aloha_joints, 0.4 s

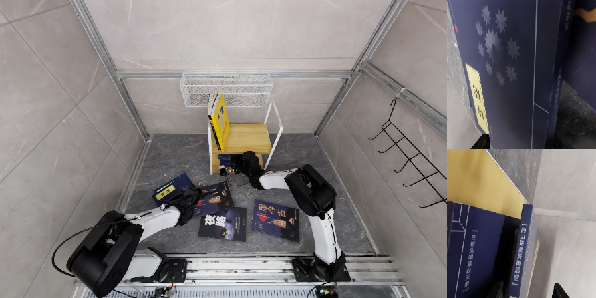R joints 33 127 70 38 -1 -88, 491 23 92, 77 53 -34, 30 17 94, 37. L joints -27 82 25 -15 -41 28, 261 292 39, 52 47 -72, -54 -48 -70, 52. Camera -50 65 801, 65 0 -76, 0 -100 0
[-0.476, 1.427, 0.444, -0.260, -0.718, 0.488, 0.55, 0.584, 2.218, 1.217, 0.656, -0.025, -1.541, 0.40]

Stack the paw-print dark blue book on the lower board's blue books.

[-0.388, 1.450, 0.434, -0.150, -0.670, 0.625, 0.55, 0.573, 2.022, 0.905, 0.675, -0.036, -1.563, 0.41]
